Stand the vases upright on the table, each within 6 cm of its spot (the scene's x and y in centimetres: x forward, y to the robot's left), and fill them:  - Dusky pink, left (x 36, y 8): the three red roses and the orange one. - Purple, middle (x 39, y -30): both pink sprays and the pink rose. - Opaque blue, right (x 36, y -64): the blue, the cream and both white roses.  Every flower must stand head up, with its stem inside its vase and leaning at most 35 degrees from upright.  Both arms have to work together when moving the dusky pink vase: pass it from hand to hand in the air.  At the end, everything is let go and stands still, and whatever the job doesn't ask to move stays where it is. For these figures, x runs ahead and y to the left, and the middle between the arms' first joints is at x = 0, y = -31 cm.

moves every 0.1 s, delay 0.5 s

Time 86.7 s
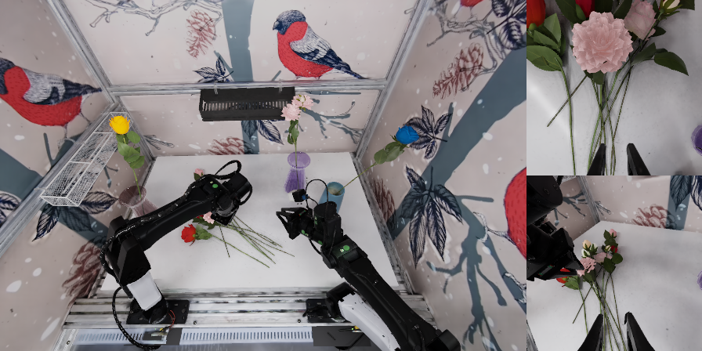C550 R509661345430533564572527565023 L464683353493595529543477587020

L487515489493499508500
L486514488493499508500
L485514487492499509500
L484514487492499509500
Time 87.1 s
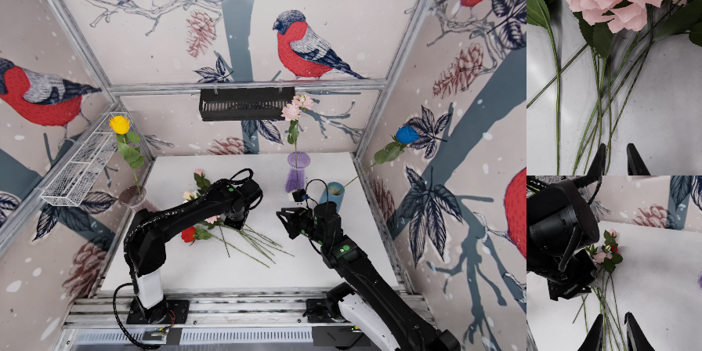C550 R509661345430533564572527565023 L471695352495598521534482592020

L485512487492500509500
L487508489494500507500
L490504492496500505500
L493501495498500503500
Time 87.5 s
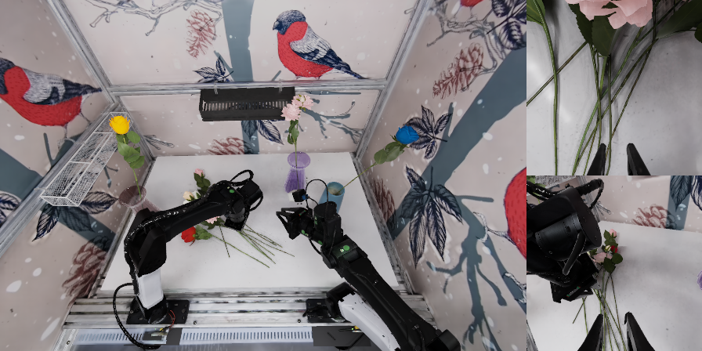C550 R509661345430533564572527565023 L471696352496598521534482592020

L496500497
L498500499
hold
hold
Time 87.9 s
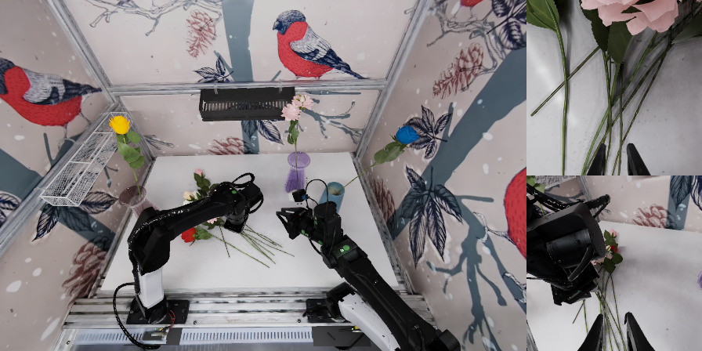C550 R509661345430533564572527565023 L469699350491598516534488593020

hold
hold
hold
L500499501
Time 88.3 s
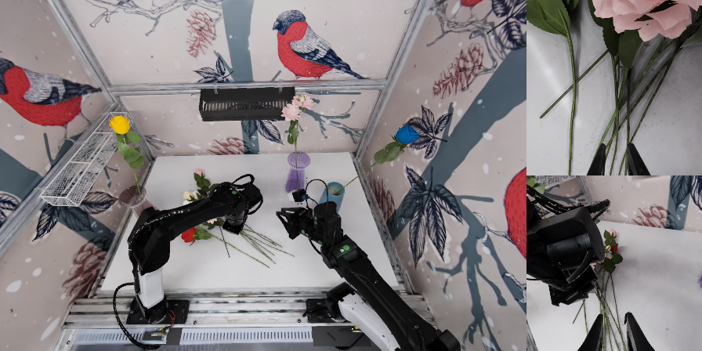C550 R509661345430533564572527565023 L468700349489598514535490593020

L500499501
L500498502
L501498502
L501498502
L501498502
L501498501
L500498501
L501506505
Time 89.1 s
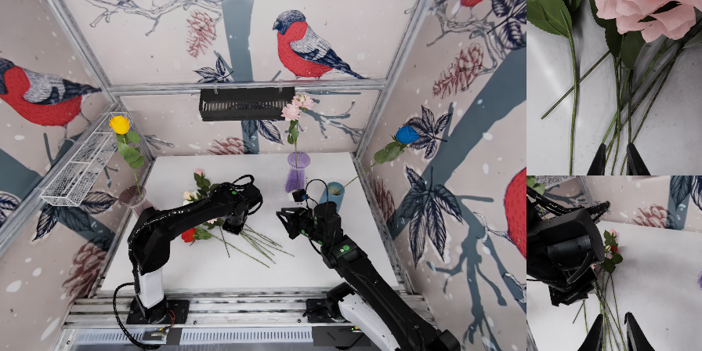C550 R509661345430533564572527565023 L467700349489598514535491593020

L502514509502500498500
L500521509
L497527507
L497527506
L499526506500501501500
L498525504
L496524502498501502500
L496518501498501502500
L497512502
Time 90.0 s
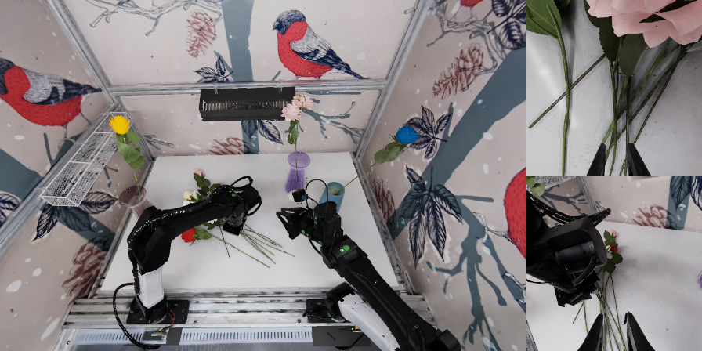C550 R509661345430533564572527565023 L467704350490598516533489594020

L498509501
L498508500
L498508499
L497508499
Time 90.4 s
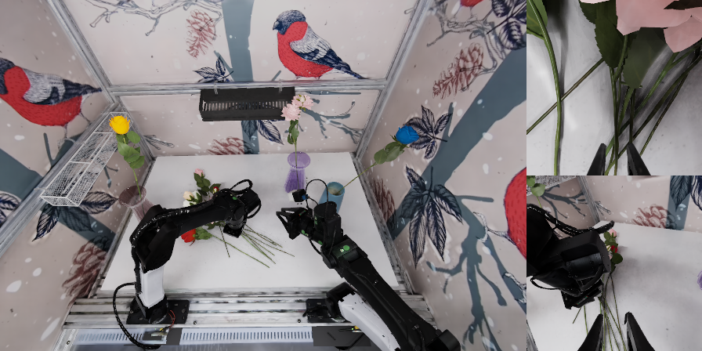C550 R509661345430533564572527565023 L466710351489598516533489594020

L497507499
L498505499
L499502500
hold
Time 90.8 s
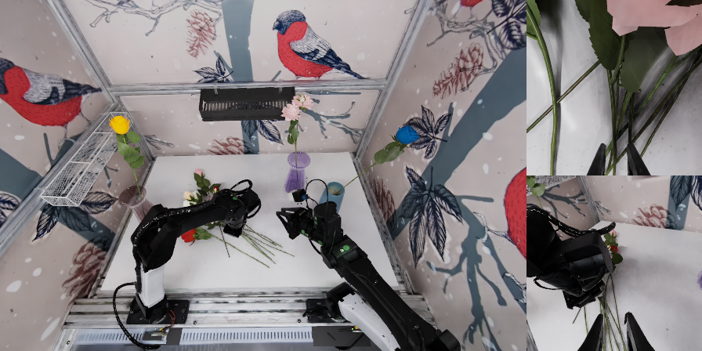C550 R509661345430533564572527565023 L466710351490598516533488594020

hold
hold
L500500499500500500480
L500501500500500500480
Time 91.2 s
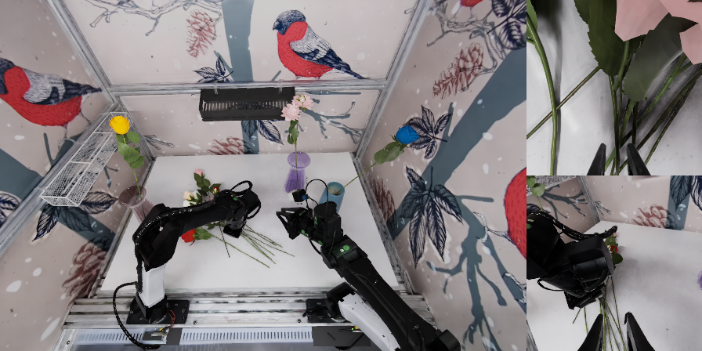C550 R509661345430533564572527565023 L465712351488598515534490594020

L500501500500500500494
hold
L500500500
L501500499
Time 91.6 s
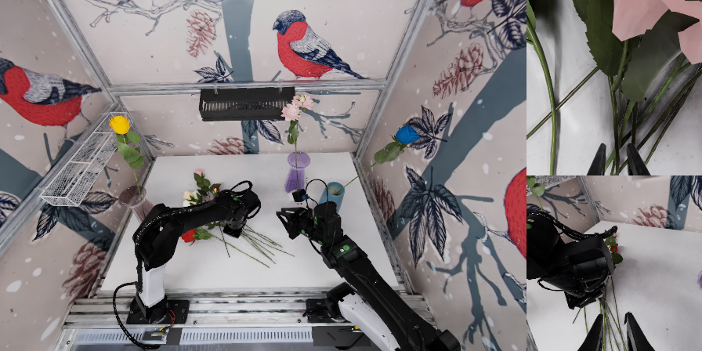C550 R509661345430533564572527565023 L465712351488598515534490593014

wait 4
L494491497500501502500
L488481495500503503500
L482470493501505503500
L477458491501506503500
L471446493503507501500
L468441495504507499500
L462439496507506498500
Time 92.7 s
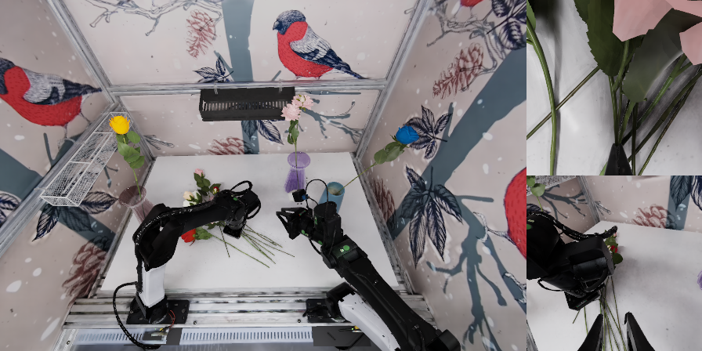C550 R509661345430533564572527565023 L465712351488598514534490593000

L459439497509505497500
L457438500515503497500
L457437504519503497500
L457434509523509503500
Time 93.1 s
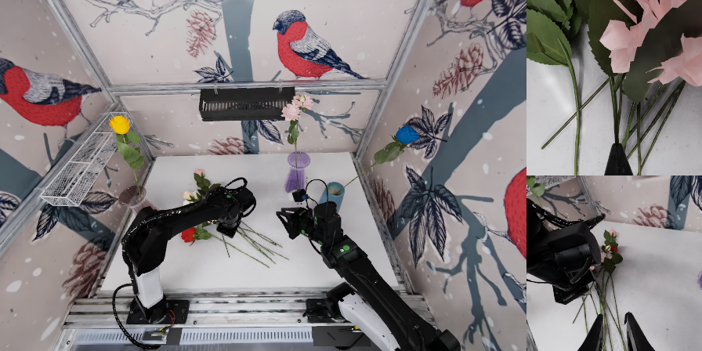C550 R509661345430533564572527565023 L460703349487598515539491592000

L458430514526516509500
L462431517526522516500
L466431519525525521500
L472427521526527523500
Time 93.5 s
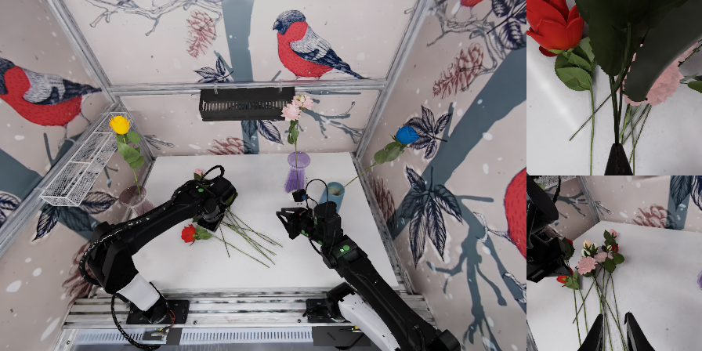C550 R509661345430533564572527565023 L447686349492596525541480589000

L476420524528528523500
L476412525531528520500
L474405525533528518500
L470401526535527517500
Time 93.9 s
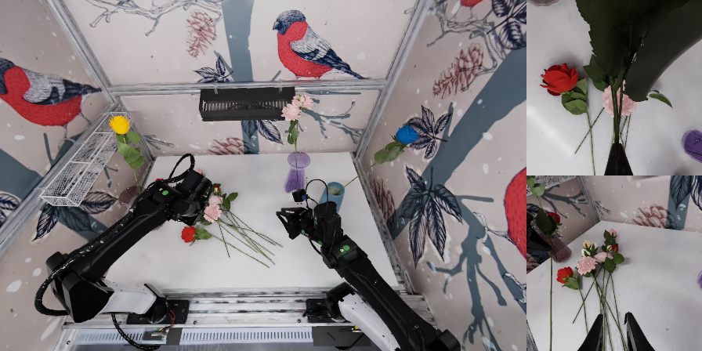C550 R509661345430533564572527565023 L435668351491588546554465577000

L470399526535527516500
L469400528536525517500
L470400530537523518500
L470402528537519521500
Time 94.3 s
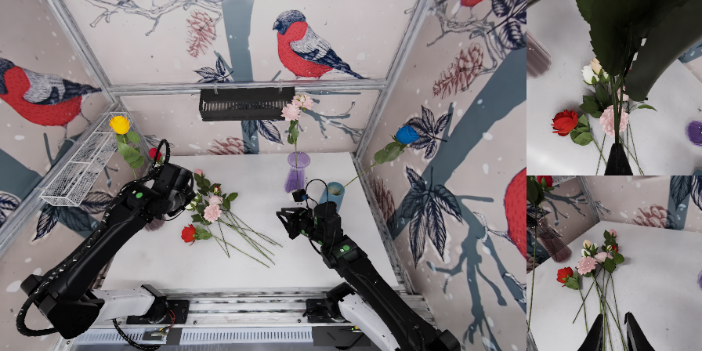C550 R509661345430533564572527565023 L426652357489575565579467552000

L471400526537517523500
L471402523536514525500
L470405520534511527500
L474414513531509526500
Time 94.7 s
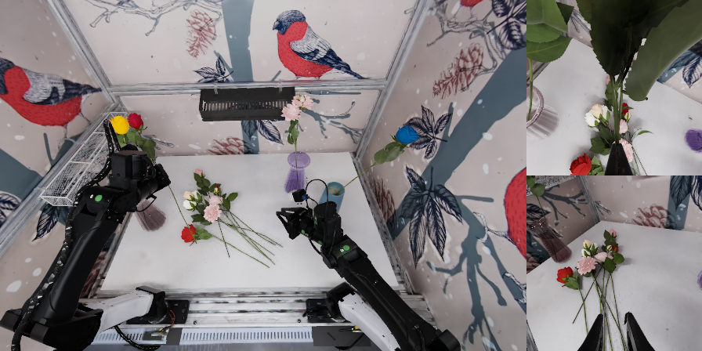C550 R509661345430533564572527565023 L411631364491557582591471530000

L477418508529507525500
L483427502526506521500
L486433499523504517500
L496442496520504513500
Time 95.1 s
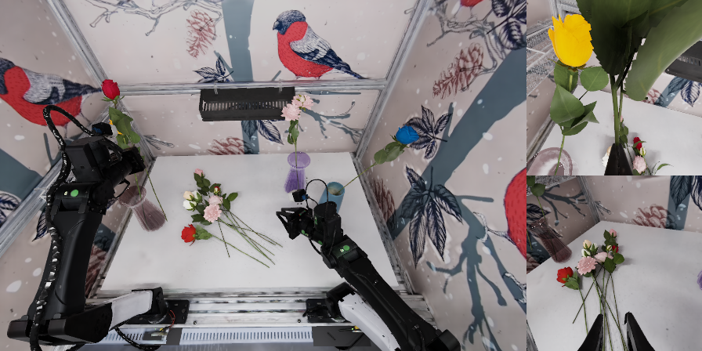C550 R509661345430533564572527565023 L395614372489537592597484518000

L502447495518504510500
L505449495518504509500
L505449494518504508500
L505450494518503508500
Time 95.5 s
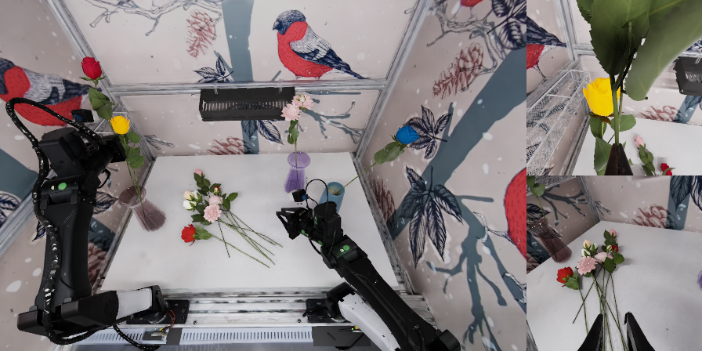C550 R509661345430533564572527565023 L384604377486523596599499515000

L505450494518503508500
L505454494516502507500
L504465495513502505500
L503478496508501502500
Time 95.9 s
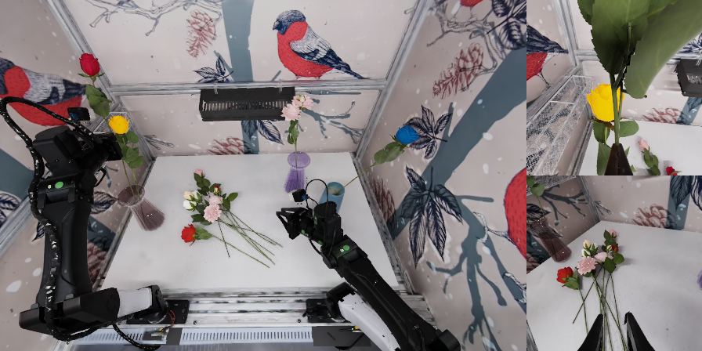C550 R509661345430533564572527565023 L383603377486521597599502514000

L502488497505501501500
L502495497
L501497497
L500500498
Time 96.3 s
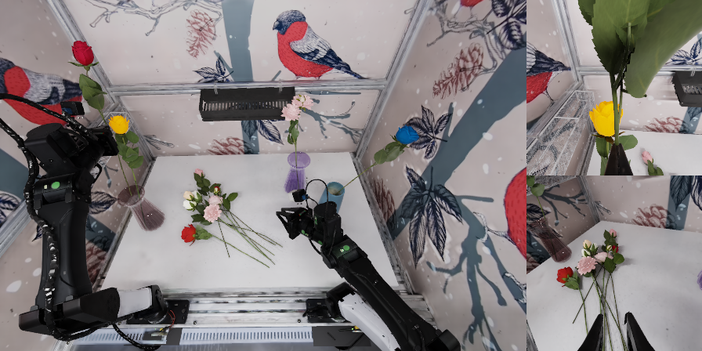C550 R509661345430533564572527565023 L383595377487511599599506512000

L500504500
L499505502
L499505502
L499506502
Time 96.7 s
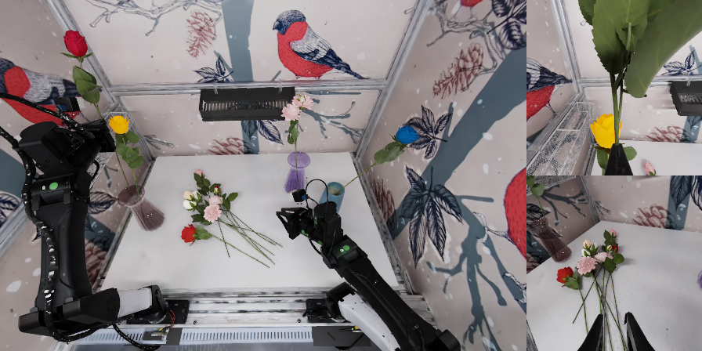C550 R509661345430533564572527565023 L384590376488505599599508511000

L499505502
L499505502
L499505502
L499505502
L499505502
L499505502
L499505501
L499504501
L500503501
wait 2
L498505503501500500500
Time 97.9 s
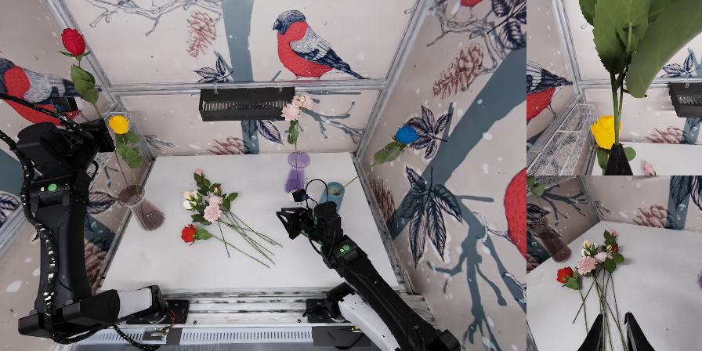C550 R509661345430533564572527565023 L384590376488504599599508511000

L495509505504501501500
L495516504505501502500
L496513499507501503500
L501508492510501504500
L503505487513501505500
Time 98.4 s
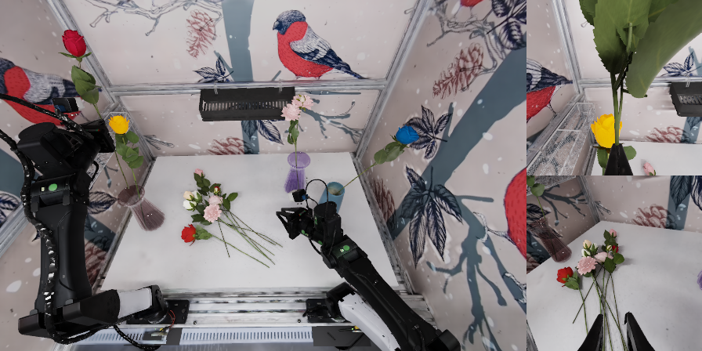C550 R509661345430533564572527565023 L384590376488505599599508511000

L504510485513502505500
L503515486513502505500
L501520488512502505500
L500523489511502504500
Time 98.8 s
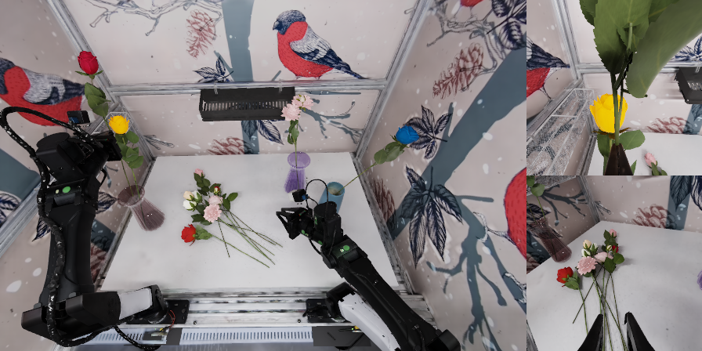C550 R509661345430533564572527565023 L381604379488510599599506512000

L499523489511502504500
L499523488511502505500
L499523488511502505500
L498522489510502505500
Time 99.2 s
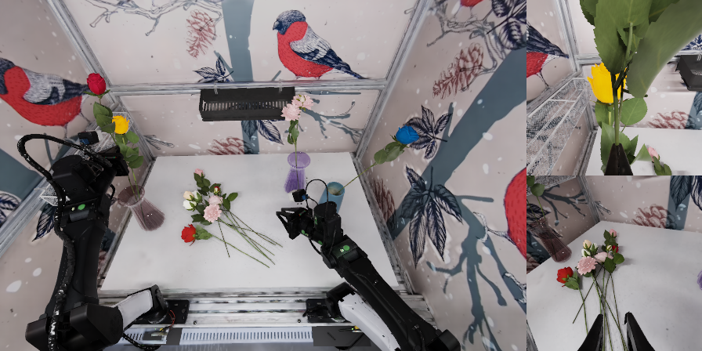C550 R509661345430533564572527565023 L381617375488507599599507511000

L497519491510502505500
L496516492509502505500
L495513493507501504500
L495514495505501503500
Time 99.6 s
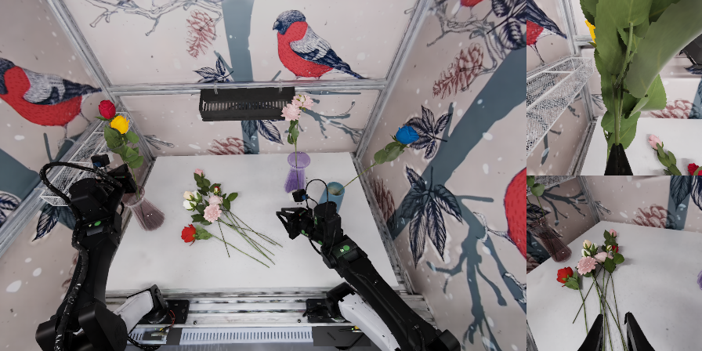C550 R509661345430533564572527565023 L379634372488507599599507511000

L497505498505501503500
L500497500505501503500
L501495501503501502500
L501495501503501502500
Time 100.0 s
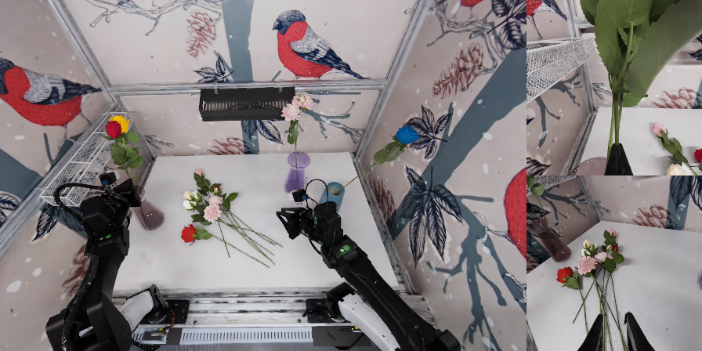C550 R509661345430533564572527565023 L377649369488506599599506512000

L501495501502501502500
L501495500502501502500
L501495500
L500495500
